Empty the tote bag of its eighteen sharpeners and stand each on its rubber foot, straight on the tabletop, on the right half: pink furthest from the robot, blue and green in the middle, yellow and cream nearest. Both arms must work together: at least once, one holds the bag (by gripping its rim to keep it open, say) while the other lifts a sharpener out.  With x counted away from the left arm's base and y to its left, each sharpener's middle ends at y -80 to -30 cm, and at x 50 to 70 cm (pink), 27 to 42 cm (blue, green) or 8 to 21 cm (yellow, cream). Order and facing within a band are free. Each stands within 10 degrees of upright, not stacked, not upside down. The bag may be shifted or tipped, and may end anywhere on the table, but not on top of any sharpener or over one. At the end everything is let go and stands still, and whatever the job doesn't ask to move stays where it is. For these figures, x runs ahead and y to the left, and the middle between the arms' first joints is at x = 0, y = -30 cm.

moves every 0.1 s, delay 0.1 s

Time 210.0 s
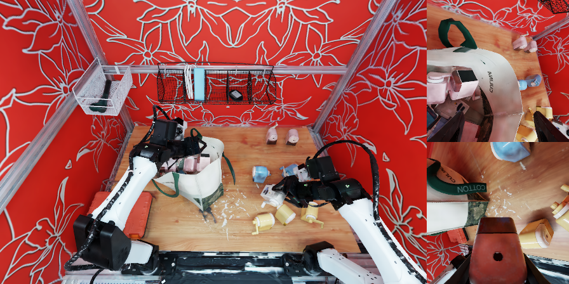C549 R555668334447578533571562466048 L478652375554562557581444483077

R548508485490502482490 L491534522501493520500
R547507483489501482490 L491534519501493520500
R547507483489500483490 L491534516501493520500
R547507483488500484490 L491534514501493520500
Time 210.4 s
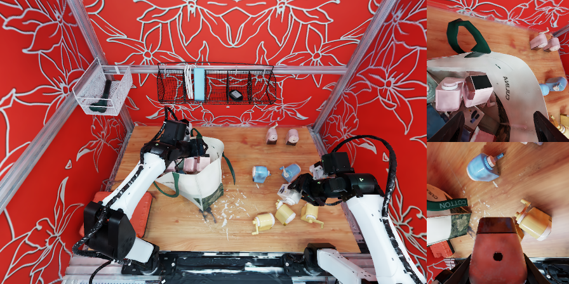C549 R571666334464587535577549459048 L478660380542569560590459485077

R532508483489499489490 L491528510500494515500
R530509482488498489490 L491530507499494515500
R533509483487498489490 L491533503498494516500
R542508484486500488490 L493538501498494518500
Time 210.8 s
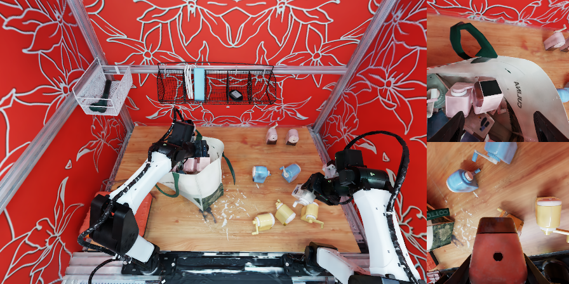C549 R583666333478592533582536455048 L479664383531571564595471486077

R531508485487499492490 L492536499497495515500
R529512483486497493490 L490533498497495514500
R531514482485496494490 L490529498497494513500
R539516483484497493490 L492529497498495513500
